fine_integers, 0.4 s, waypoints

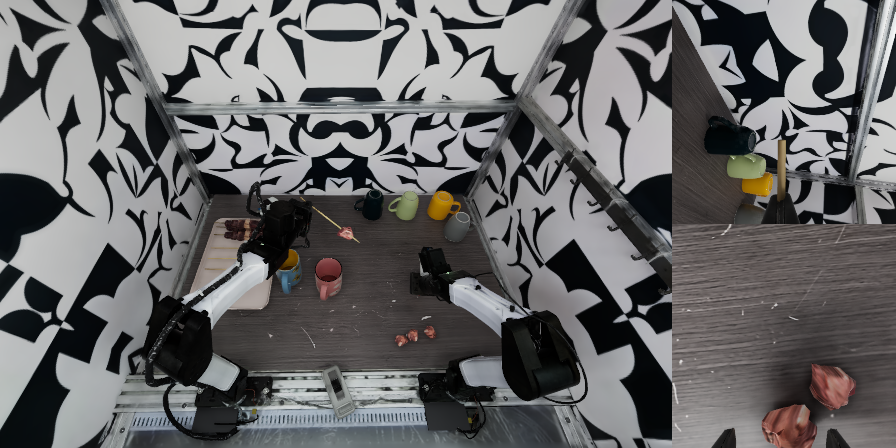R 293 -256 50, 44 -1 -90, -6 -100 -2, 52. L 445 105 279, 91 -33 -25, 20 -18 96, 3. Camera -128 41 909, 62 -2 -78, -2 -100 1
29303,-25552,4985,-30545,924,-7090,5191,44549,10512,27928,16313,10266,9134,274

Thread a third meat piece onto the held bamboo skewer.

28576,-25988,4568,-30887,868,-6620,5184,44564,10504,27896,16318,10269,9132,0
